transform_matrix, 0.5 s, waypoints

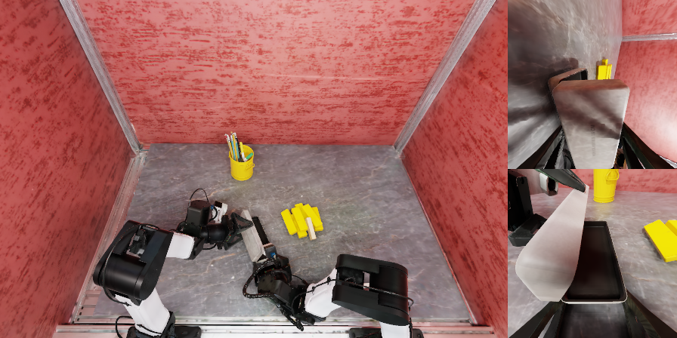R 229 22 12, 83 32 -46, 36 -93 1, 67. L 308 89 63, 31 -84 -44, 18 -40 90, 66. Camera -103 68 888, 63 -1 -78, 1 -100 1
right matrix: 0.425 0.357 0.832 0.229 0.167 -0.934 0.315 0.022 0.890 0.005 -0.456 0.012; gripper: 0.067
left matrix: 0.934 0.178 0.309 0.308 0.356 -0.405 -0.842 0.089 -0.025 0.897 -0.441 0.063; gripper: 0.066

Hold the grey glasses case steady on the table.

right matrix: 0.416 0.330 0.847 0.231 0.160 -0.944 0.289 0.018 0.895 0.016 -0.445 0.013; gripper: 0.058
left matrix: 0.945 0.059 0.321 0.306 0.326 -0.106 -0.939 0.095 -0.021 0.993 -0.119 0.065; gripper: 0.056
